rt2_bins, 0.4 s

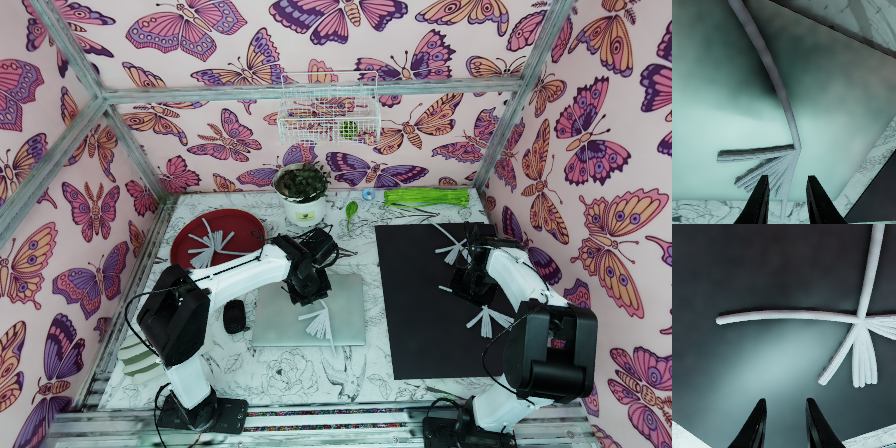R 305 -321 76, 4 -1 -100, -44 -90 -1, 27. L 279 66 75, 7 -17 -98, 39 -90 18, 27. Camera -102 -29 881, 62 6 -78, 8 -100 -2

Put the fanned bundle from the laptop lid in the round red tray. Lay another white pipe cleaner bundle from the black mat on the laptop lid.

0 138 92 125 126 126 126 178 134 123 125 145 122 147 178
